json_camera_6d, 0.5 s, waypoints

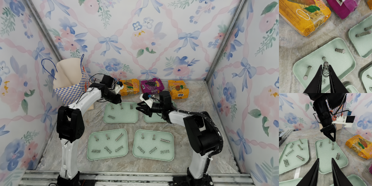R -6 84 874, -92 -3 39, 29 -72 63, 31. L -140 55 982, 40 33 86, 83 27 -49, 16. Camera 878, -3 -64 -76
{"right": {"position": [-0.006, 0.084, 0.874], "rotation": [-0.261, -0.692, -0.673, 0.286, -0.722, 0.630], "gripper": 0.031}, "left": {"position": [-0.140, 0.055, 0.982], "rotation": [0.390, -0.904, 0.173, 0.831, 0.265, -0.488], "gripper": 0.016}}

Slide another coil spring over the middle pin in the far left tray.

{"right": {"position": [-0.006, 0.084, 0.874], "rotation": [-0.262, -0.691, -0.674, 0.286, -0.722, 0.630], "gripper": 0.031}, "left": {"position": [-0.136, 0.058, 0.983], "rotation": [0.650, -0.760, -0.015, 0.647, 0.563, -0.514], "gripper": 0.000}}
